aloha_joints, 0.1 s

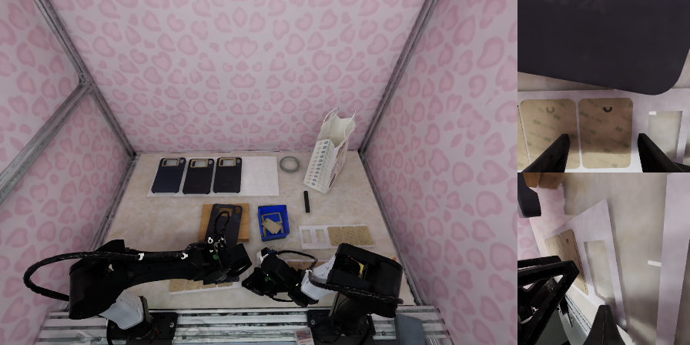R joints 60 89 13 37 -15 78, 118 -7 14, 14 78 -61, -12 -60 -79, 0. L joints -65 93 49 -39 -13 -69, 152 67 24, 25 0 -97, 8 -100 2, 67. Camera -118 -55 890, 64 0 -77, -1 -100 0
[-1.135, 1.615, 0.852, -0.685, -0.231, -1.196, 0.71, 1.051, 1.558, 0.230, 0.640, -0.256, 1.367, 0.00]

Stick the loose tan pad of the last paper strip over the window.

[-1.136, 1.657, 0.853, -0.672, -0.225, -1.207, 0.71, 1.052, 1.638, 0.223, 0.721, -0.250, 1.361, 0.00]
